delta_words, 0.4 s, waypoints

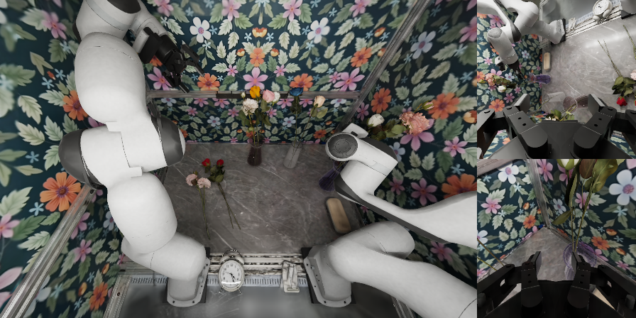R 447 560 486, 50 67 55, 67 11 -74, 46. L -158 312 583, 64 70 -30, -74 68 0, 85. Camera 916, 0 79 61, 100 0 0

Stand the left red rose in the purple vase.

R left 94 up 24 near 23 tipnear 3 ccw 7 tipright 1 open 1 L right 0
